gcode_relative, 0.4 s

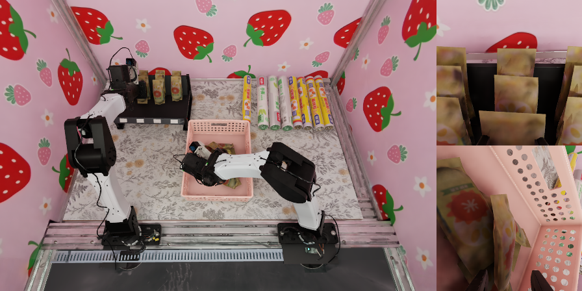R 284 -9 64, 77 -22 -60, 40 -57 72, 41. L 564 330 156, 80 -1 -60, -3 -100 -2, 32. Camera -167 -3 889, 51 1 -86, -1 -100 -1

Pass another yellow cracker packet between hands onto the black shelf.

T1 G91 G1 X9.1 Y-2.0 Z-6.8 A0.0 B0.0 C0.0 S40.1
T2 G91 G1 X1.8 Y-0.6 Z-7.3 A0.0 B0.0 C0.0 S30.0
